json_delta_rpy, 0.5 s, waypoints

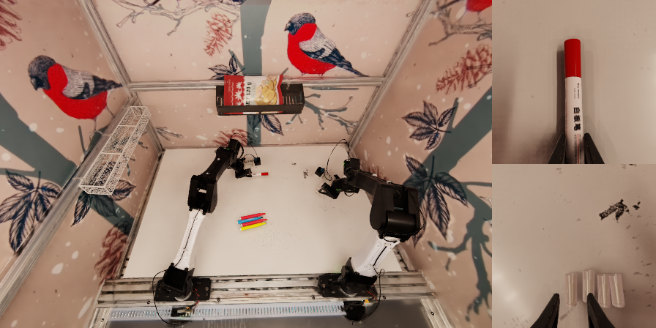R 402 -311 44, 37 37 -85, 77 -64 6, 28. L 527 41 15, 9 -57 -81, -100 -4 -9, 15. Camera -116 63 881, 64 0 -77, -2 -100 -1

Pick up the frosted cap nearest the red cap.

{"right": {"position": {"x": -1.8, "y": 4.1, "z": -11.4}, "rotation": {"roll": 0.5, "pitch": 1.5, "yaw": 0.5}, "grip": 0.31}, "left": {"position": {"x": 0.6, "y": -0.2, "z": 3.3}, "rotation": {"roll": 0.0, "pitch": -0.4, "yaw": 0.0}, "grip": 0.33}}
